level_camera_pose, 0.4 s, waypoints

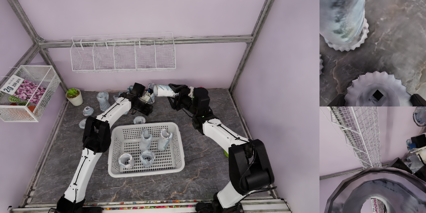R 45 581 578, -66 8 75, -10 97 -20, 56. L -92 832 675, 30 85 43, 82 1 -57, 69. Camera 876, -1 77 64, 100 1 0
R511645395434508575490597480056 L477708419530585543582501443069

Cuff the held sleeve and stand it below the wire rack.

R511645395435508575490597480015 L477710418530586541581500442028
